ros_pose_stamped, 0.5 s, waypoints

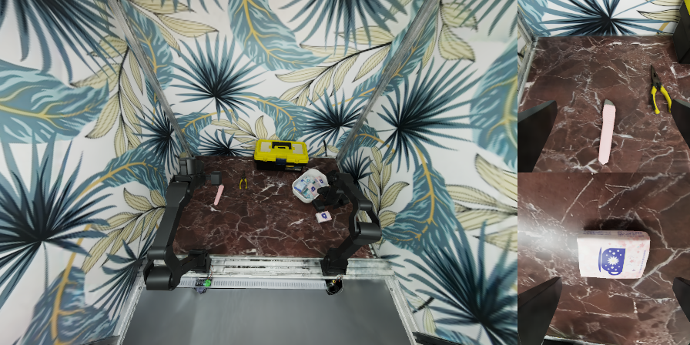R 270 -342 88, -18 -4 -98, 27 -96 0, 85. L 354 302 285, 76 -2 -64, -1 -100 2, 86. Camera -95 40 891, 61 0 -79, 2 -100 1
right_pose: {position: {x: 0.2705, y: -0.3419, z: 0.0882}, orientation: {x: 0.987, y: 0.134, z: -0.090, w: 0.010}}
right_gripper: {position: 0.0852}
left_pose: {position: {x: 0.3541, y: 0.3016, z: 0.2853}, orientation: {x: 0.907, y: -0.001, z: 0.422, w: 0.010}}
left_gripper: {position: 0.0859}

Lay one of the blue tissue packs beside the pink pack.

right_pose: {position: {x: 0.3888, y: -0.2844, z: 0.0998}, orientation: {x: 0.937, y: 0.343, z: 0.022, w: -0.062}}
right_gripper: {position: 0.0851}
left_pose: {position: {x: 0.3542, y: 0.3016, z: 0.2854}, orientation: {x: 0.906, y: 0.000, z: 0.422, w: 0.011}}
left_gripper: {position: 0.0860}
